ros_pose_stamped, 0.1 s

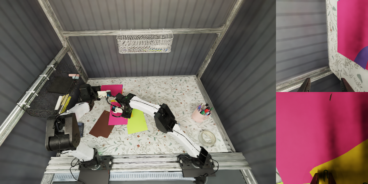R 314 135 18, 2 19 -98, 99 -16 -1, 15. L 474 334 164, 88 -9 -46, -45 5 -89, 44. Camera -79 23 821, 62 2 -79, -1 -100 -3
right_pose: {position: {x: 0.3138, y: 0.1346, z: 0.0176}, orientation: {x: -0.758, y: -0.645, z: -0.068, w: 0.065}}
right_gripper: {position: 0.0145}
left_pose: {position: {x: 0.4743, y: 0.3343, z: 0.1640}, orientation: {x: -0.570, y: 0.635, z: -0.387, w: 0.348}}
left_gripper: {position: 0.0437}

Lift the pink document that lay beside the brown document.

right_pose: {position: {x: 0.3177, y: 0.1343, z: 0.0056}, orientation: {x: -0.764, y: -0.638, z: -0.065, w: 0.066}}
right_gripper: {position: 0.0068}
left_pose: {position: {x: 0.4744, y: 0.3343, z: 0.1641}, orientation: {x: -0.570, y: 0.635, z: -0.387, w: 0.348}}
left_gripper: {position: 0.0438}
